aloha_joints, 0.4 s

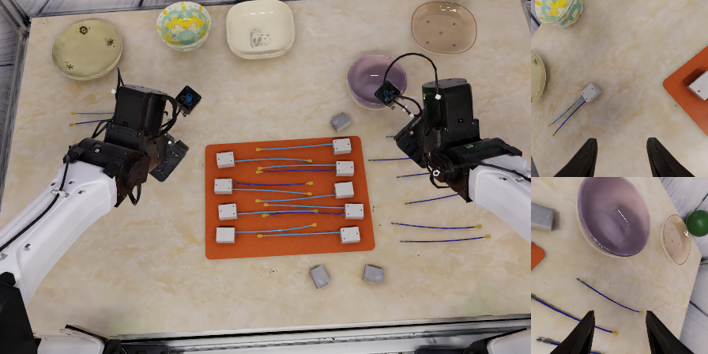R joints 15 93 53 -11 11 -39, 413 -233 95, 67 -3 -74, 55 -65 53, 51. L joints -16 88 55 -25 -10 26, 373 226 108, 58 2 -82, -52 -76 -38, 44. Camera 6 12 853, 37 4 -93, 1 -100 -4
[-0.277, 1.533, 0.964, -0.444, -0.182, 0.452, 0.46, 0.254, 1.628, 0.929, -0.186, 0.190, -0.672, 0.54]

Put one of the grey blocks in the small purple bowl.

[-0.371, 1.685, 1.178, -0.773, -0.161, 0.643, 0.46, 0.320, 1.769, 1.199, -0.529, 0.188, -0.960, 0.53]
